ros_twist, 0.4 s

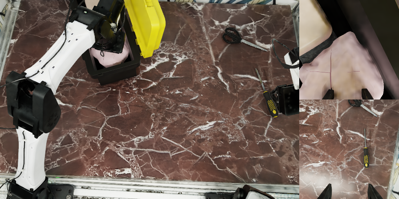R 282 -363 250, 48 11 -87, 23 -97 1, 52. L 484 115 105, 31 -5 -95, -15 -99 0, 34. Camera 18 -37 891, 34 2 -94, 5 -100 -1

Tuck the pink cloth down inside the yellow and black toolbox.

right_twist: {linear: {x: 0.000, y: 0.000, z: 0.000}, angular: {x: 0.00, y: 0.00, z: 0.00}}
right_gripper: {position: 0.052}
left_twist: {linear: {x: 0.000, y: 0.001, z: -0.001}, angular: {x: -0.01, y: 0.00, z: 0.00}}
left_gripper: {position: 0.043}
